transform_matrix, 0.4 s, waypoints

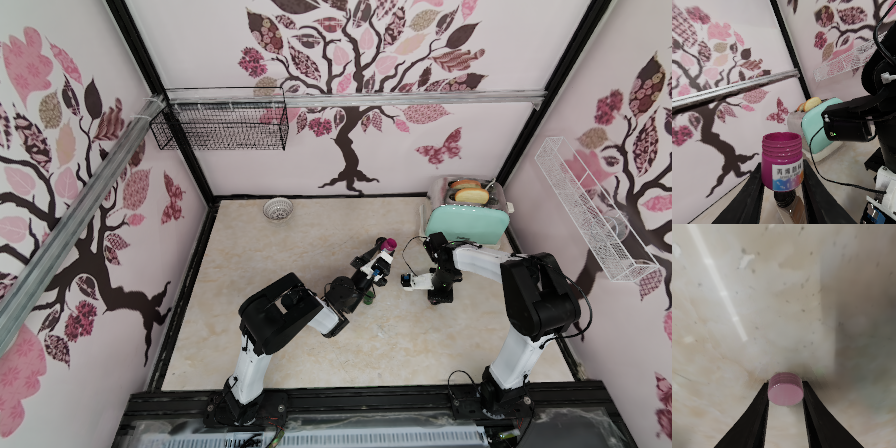R 290 -235 14, -1 -1 -100, 98 -21 -1, 34. L 340 -63 214, 74 -63 24, -52 -77 -37, 32. Camera -125 74 890, 64 -1 -77, -2 -100 -1
right matrix: 0.214 0.977 -0.011 0.290 0.977 -0.214 -0.010 -0.235 -0.012 -0.009 -1.000 0.014; gripper: 0.034
left matrix: -0.420 -0.523 0.742 0.340 -0.150 -0.766 -0.625 -0.063 0.895 -0.374 0.243 0.214; gripper: 0.032

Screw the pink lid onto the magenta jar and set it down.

right matrix: -0.157 0.984 0.079 0.289 0.969 0.138 0.206 -0.199 0.192 0.109 -0.975 0.168; gripper: 0.020
left gripper: 0.020
